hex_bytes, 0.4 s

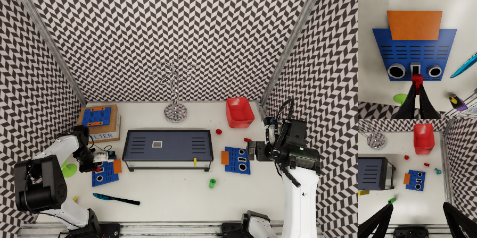R 306 620 358, -1 81 58, 100 0 1, 96. L -402 832 379, -1 100 -1, 29 -1 -96, 5. Camera 889, 0 78 63, 100 1 0

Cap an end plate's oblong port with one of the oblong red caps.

8008008008008008000008008008007FA8097FCFFF
